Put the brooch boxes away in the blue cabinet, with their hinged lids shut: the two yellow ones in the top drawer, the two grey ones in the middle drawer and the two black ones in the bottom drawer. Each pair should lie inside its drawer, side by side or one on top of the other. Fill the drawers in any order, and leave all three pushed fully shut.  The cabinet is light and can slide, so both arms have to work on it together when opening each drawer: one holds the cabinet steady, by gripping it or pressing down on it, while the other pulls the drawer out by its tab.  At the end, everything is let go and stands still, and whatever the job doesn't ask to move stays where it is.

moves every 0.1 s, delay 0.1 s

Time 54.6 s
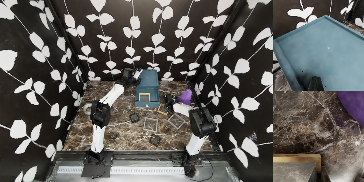C551 R576723378521588542589500454007 L510667420559547565574499433000

R501504487496499499494 L496527496492499504500
R500487487496499500494 L496527496492499504500
R501471487497499499494 L496527496492499504500
R500465488497499500494 L496527496492499504500
R498460495 L496527496492499504500
R497468501 L496527496492499504500
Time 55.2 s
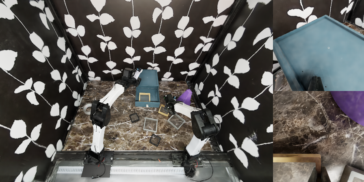C551 R577719374522590537589497454007 L510667420559547565574499433000

R497478501 L496527496492499504500
R497486499 L496527496492499504500
R497487501 L496527496492499504500
R496486503 L496527496492499504500
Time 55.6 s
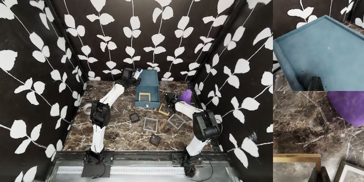C551 R578716373523590536589496454007 L510667420559547565574499433000

R496485504 L496527496492499504500
R496486504503499501494 L496527496492499504500
R497489504 L496527496492499504500
R498495502 L496527496492499504500
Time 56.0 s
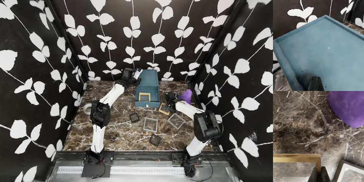C551 R577713374522590538589498454007 L510667420559547565574499433000

L496527496492499504500
R499501499 L496527496492499504500
L496527496492499504500
L496527496492499504500
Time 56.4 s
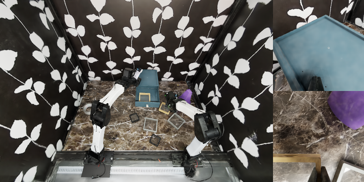C551 R577712374522590539589498454007 L510667420559547565574499433000

L496527496492499504500
R500489500500497503494 L496527496492499504500
R501477500500494505494 L496527496492499504500
R502452500500488510494 L496527496492499504500
R504433501501484514494 L496527496492499504500
R501422499500480516494 L496527496492499504500
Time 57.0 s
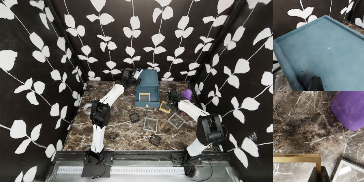C551 R578703375514590541591504458007 L510667420559547565574499433000

R495421495499476517494 L496527496492499504500
R481430490496475515494 L496527496492499504500
R471439487494476514494 L496527496492499504500
R453454488493481507494 L496527496492499504500
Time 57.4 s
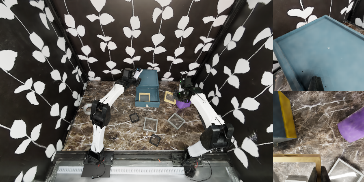C551 R578673378494587549595521475007 L510667420559547565574499433000

R440469491492485501494 L496527496492499504500
R425490494491489493494 L496527496492499504500
R423500498492494487494 L496527496492499504500
R436512502494500483494 L496527496492499504500
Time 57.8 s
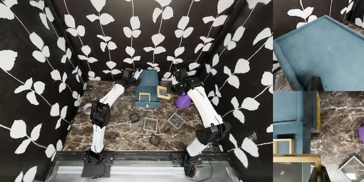C551 R556657378482586547597522495007 L510667420559547565574499433000

R449520507496504481494 L496527496492499504500
R469527508497506482494 L496527496492499504500
R480528510498506483494 L496527496492499504500
R491532511498506487494 L496527496492499504500
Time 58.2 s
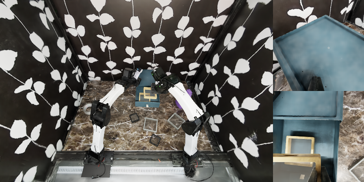C551 R535659379493589545600508499007 L510667420559547565574499433000

R494534514499505491494 L496527496492499504500
R494539516499504495494 L496527496492499504500
R490544519499503497494 L496527496492499504500
R487542520500503498494 L496527496492499504500
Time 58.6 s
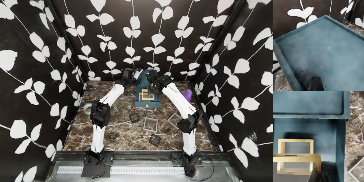C551 R533667381502590544600500497007 L510667420559547565574499433000

R487538520 L496527496492499504500
R490528515 L496527496492499504500
R493520510 L496527496492499504500
R496515507 L496527496492499504500
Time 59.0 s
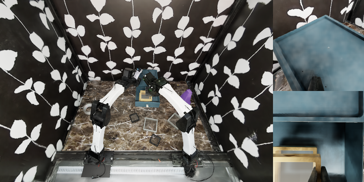C551 R531674385502590544600500496007 L510667420559547565574499433000

R497515506 L496527496492499504500
R498516505 L496527496492499504500
R498516504 L496527496492499504500
R498515503 L496527496492499504500
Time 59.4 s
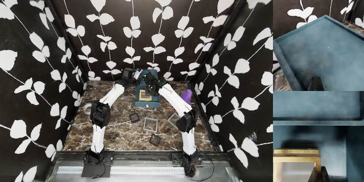C551 R530674386502589545600500495007 L510667420559547565574499433000

R499511502 L496527496492499504500
R500505501 L496527496492499504500
L496527496492499504500
L496527496492499504500
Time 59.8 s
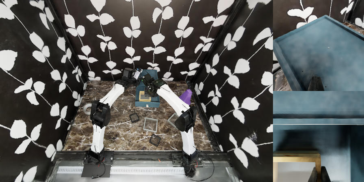C551 R530678386504590544600498494007 L510667420559547565574499433000

L496526496492499504500
L496527496492499504500
R501499499500500500514 L496527496492499504500
R500499499500500500511 L496527496492499504500
R501499499500500500509 L496527496492499504500
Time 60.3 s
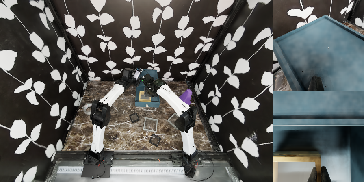C551 R530678387504590544600498494013 L510667420559547565574499433000

L496527496492499504500
L496527496492499504500
R500498500 L496527496492499504500
R500490500 L496527496492499504500
R500482500 L496527496492499504500
R505474494 L496527496492499504500
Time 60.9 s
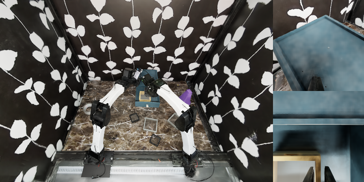C551 R530677387504590544600498494018 L510667420559547565574499433000

R510474488 L496527496492499504500
R517477479498500498500 L496527496492499504500
R520469474500500498500 L496527496492499504500
R511463462509500500519 L496527496492499504500
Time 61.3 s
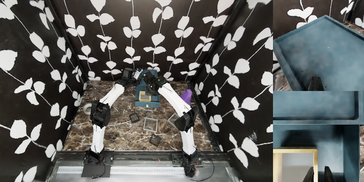C551 R531671384504590544600498494018 L510667420559547565574499433000

R503464451516499499519 L496527496492499504500
R489476440521499500510 L496527496492499504500
R477482442527500502500 L496527496492499504500
R475499456529503503500 L496527496492499504500
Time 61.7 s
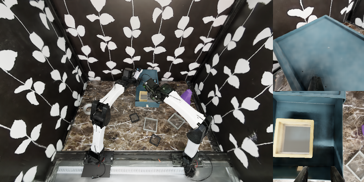C551 R532664365505584554600495499036 L510667420559547565574499433000

R476511469529505503500 L496527496492499504500
R480521491529507504500 L496527496492499504500
R482525505529507505500 L496527496492499504500
R488514520526506507500 L496527496492499504500
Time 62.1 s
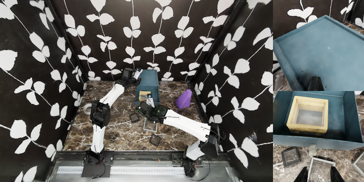C551 R524674351506570572600491500036 L510667420559547565574499433000

R490500529523505508500 L496527496492499504500
R492487535519504509500 L496527496492499504500
R494485537515502506500 L496527496492499504500
R499489547511502503500 L496527496492499504500
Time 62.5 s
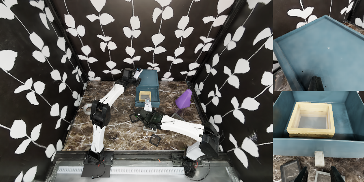C551 R522679357505556583600497496036 L510667420559547565574499433000

R501493554509500500500 L496527496492499504500
R500497560508499498500 L496527496492499504500
R497495563508498499500 L496527496492499504500
R494492565508497500500 L496527496492499504500
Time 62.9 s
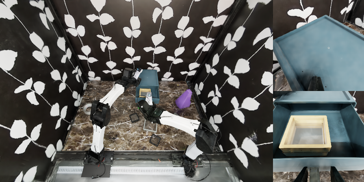C551 R525679372509549587600497491036 L510667420559547565574499433000

R491487566509496502500 L496527496492499504500
R491486560508495502500 L496527496492499504500
R491486553508495502500 L496527496492499504500
R490486541506495502500 L496527496492499504500
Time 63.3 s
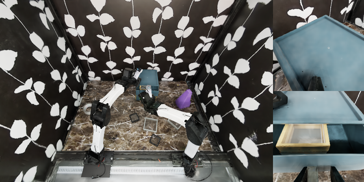C551 R526680390510545589599496490036 L510667420559547565574499433000

R490487533505495502500 L496527496492499504500
R491488526504496502500 L496527496492499504500
R493490523503496502500 L496527496492499504500
R494492517503497502500 L496527496492499504500
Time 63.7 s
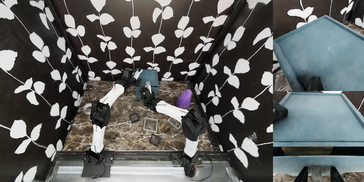C551 R525678398509542590600496492036 L510667420559547565574499433000

R494493513503497502500 L496527496492499504500
R494493510503498502500 L496527496492499504500
R495493510502498502500 L496527496492499504500
R495494510502498502500 L496527496492499504500
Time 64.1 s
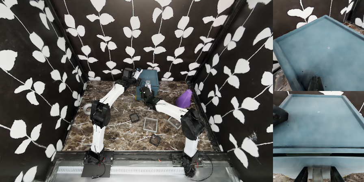C551 R525678399508542590600496493036 L510667420559547565574499433000

R495494509502498502500 L496527496492499504500
R496495508502498502500 L496527496492499504500
R498496505 L496527496492499504500
R498497503 L496527496492499504500
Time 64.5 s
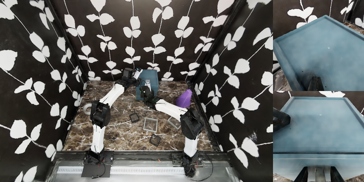C551 R524677401506541591600498494036 L510667420559547565574499433000

R499498501 L496527496492499504500
R499498501 L496527496492499504500
R499498501 L496527496492499504500
R499498501 L496527496492499504500
R499498501 L496527496492499504500
R499498501 L496527496492499504500
R499498501 L496527496492499504500
R499498501 L496527496492499504500
R499498501 L496527496492499504500
R499498501 L496527496492499504500
L496527496492499504500
L496527495492499504500
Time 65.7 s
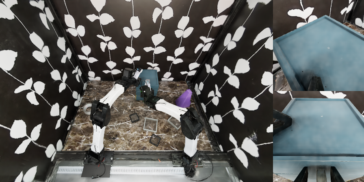C551 R524677402505541591600498495036 L510667420559547565574499433000

L496527495492499504500
R500499490 L496527495492499504500
R500500479 L496527495492499504500
R499504469 L496527495492499504500
R501507461 L495527495492499504500
R503520461 L495527495492499504500
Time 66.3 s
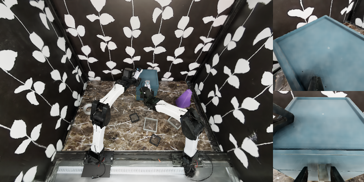C551 R522678399504540592600499496036 L510667420559547565574500433000

R506532465 L495527495492499504500
R507544474499503499500 L496527495491499505500
R507548480499504499500 L496527495491499505500
R506538488500504499500 L495527495491499505500
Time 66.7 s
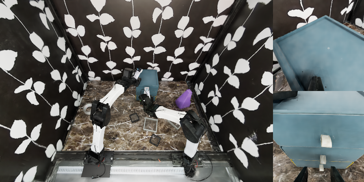C551 R522687391503540592600499498036 L510667420559547565574500433000

R506536491499504499500 L495527495491499505500
R506526491498503498500 L495527495492499505500
R507518490498503498500 L495527495491499504500
R507514489498503497500 L495527495491499504500
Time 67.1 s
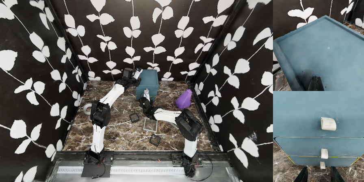C551 R521693391503538592600501497036 L510667420559547565574500433000

R508515488497503496500 L496527495491499505500
R509517487496503496500 L496527495491499505500
R509518487496503495500 L496527495491499504500
R507515489496502496500 L495527495492499504500
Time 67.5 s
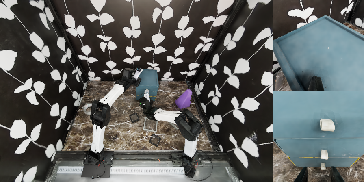C551 R522693391503538593600501496036 L510667420559547565574500433000

R505509493497501497500 L495527495492499504500
R504505496498501498500 L495527495492499504500
R503502498 L496527495491499505500
L495527495491499505500
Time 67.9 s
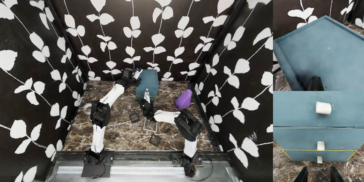C551 R523697388506540591600498494036 L510667420559547565574500433000

L495527495491499505500
L495527495491499505500
R499498500 L495527495491499505500
R499498500 L495527495491499505500
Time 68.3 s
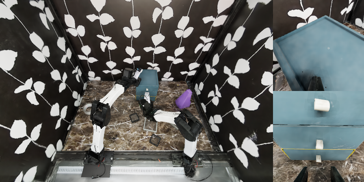C551 R524697388507541591600498494036 L510667420559547565574500433000

R499498500 L495527495491499505500
R499498500 L495527495491499505500
R499498500 L495527495491499505500
R499498500 L495527495491499505500
R500498500 L496527495491499504500
R500498500 L495527495491499504500
R500498500 L495527495491499505500
R500498500 L495527495491499505500
R500498500 L496527495491499505500
R500498501 L495527495491499505500
R501499509 L495527495491499505500
R501501518 L495527495491499504500
R502501526 L496527495491499504500
R500502533 L495527495491499505500
R499505532 L495527495491499505500
R498507528499497499500 L495527495491499504500
R497508524499497498500 L495527495491499504500
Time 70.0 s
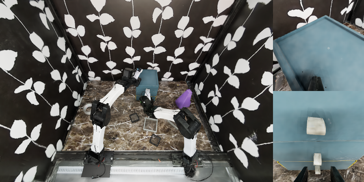C551 R525696395507539592600500492036 L510667420559547565574500433000

R496507523499497499500 L496527495491499505500
R496506518499497499500 L496527495491499505500
R497507513499498499500 L495527495491499504500
R497508509499498499464 L495527495492499504500
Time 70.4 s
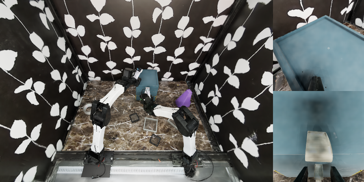C551 R525696400506539592600500494036 L510667420559547565574500433000

R497508508499498499464 L495527495492499504500
R497508508499498499485 L495527495491499504500
R497508508499498499488 L495527495491499505500
R497507507499498499488 L496527494491499505500
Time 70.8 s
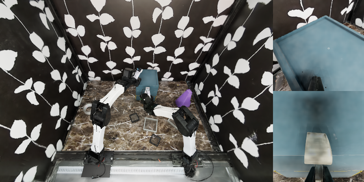C551 R525696400506539592600500494013 L510667420559547566574500433000

R498507506499499498488 L496527494491499504500
R501506495 L496527493491499504500
R503505485 L495527493491499504500
R503506470 L496527493491499504500
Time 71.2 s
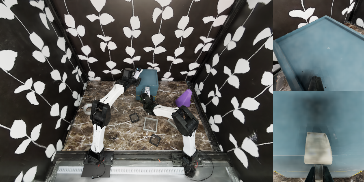C551 R524696401506539592600500494013 L510667421559547566575500434000

R506506457 L496527493491499504500
R506506448497500498490 L495527493491499504500
R506506447497500497490 L495527493491499504500
R506506448497501497490 L495527493491499504500
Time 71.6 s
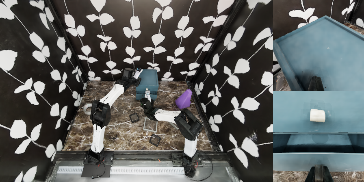C551 R524696390504538592600501495013 L510667421559547566575500433000

R506506447497501497490 L495527493491499504500
R506506447497501497490 L495527493491499504500
R506507446497501497490 L495527493491499504500
R507507450497501497490 L495527493491499504500
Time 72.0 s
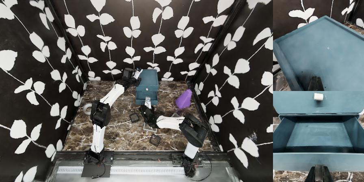C551 R523696374503538592600501496013 L510667421559547566575500433000

R507508453498501497490 L495527493491499504500
R508508462498501497490 L495527493491499504500
R508509469498501497490 L495527493491499504500
R508509480497502496490 L495527493491499504500
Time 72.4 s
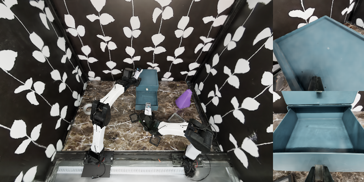C551 R523696362503538593600501496013 L510667421559547566575500433000

R508509487497501496490 L495527493491499504500
R509509490497501496518 L495527493490499504500
R509509491497501496518 L495527493490499504500
R509509491497501496516 L496527493491499504500
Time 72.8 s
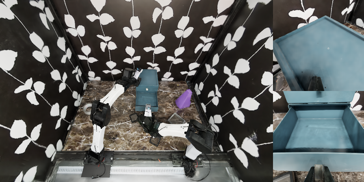C551 R523696360503538592600501496022 L510667421559546566575500433000

R508506493499501497500 L496527493490499504500
R506502495 L496527493490499504500
R504498497 L495527493491499504500
R500492496 L495527493491499504500
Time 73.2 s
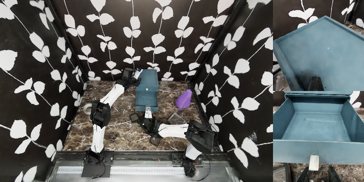C551 R524699358504541591600497497030 L510667421559546566575500433000

R496489494 L495527493491499504500
R494490493 L495527493490499504500
R493490495 L495527493490499504500
R494489499 L495527493490499504500
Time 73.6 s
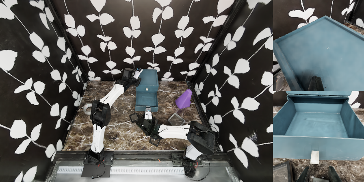C551 R524698355505541591600496497030 L510667421559546566575500433000

R496490501 L496527493491499504500
R497491502 L496527493491499504500
R497492503 L495527493490499504500
R496492503 L495527493491499504500
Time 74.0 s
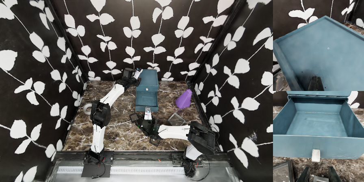C551 R524697355505541591600496496030 L510667421559546566575500433000

R495492503 L495527493491499504500
R496493503 L496527493490499504500
R497495502 L495527493490499504500
R499498501 L495527493491499504500
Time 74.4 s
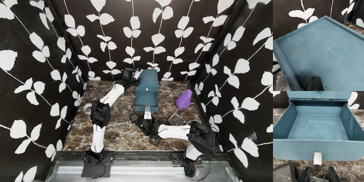C551 R523696355505540592600497495030 L510667421559546566575500433000

L495527493491499504500
L496527493490499504500
L495527493490499504500
R501496495496500501500 L495527493491499504500
R503492490493501502500 L495527493491499504500
R511498482484502503500 L496527493490499504500
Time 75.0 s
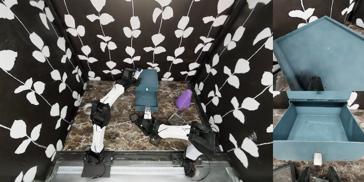C551 R523694355506540591600498495030 L510667421559546566575500433000

R519510476476502504500 L496527493490499504500
R533532469465503503500 L495527493490499504500
R544549465457504502500 L495527493491499504500
R550559465452507502500 L495527493491499504500
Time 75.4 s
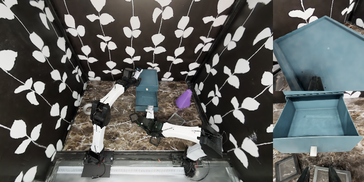C551 R527693350504556583600504493030 L510667421559546566575500433000

R550563464450508502500 L496527493490499504500
R541561464453506501500 L495527493490499504500
R533557464457504500500 L495527493491499504500
R520550469468502500500 L495527493491499504500
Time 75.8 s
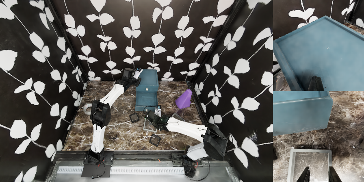C551 R540705345507584554598504481030 L510667421559546566575500433000

R512547474477500498500 L496527493490499504500
R507536479484499498500 L496527493490499504500
R505525484489499498500 L496527493490499504500
R504517488492499499500 L495527493491499504500
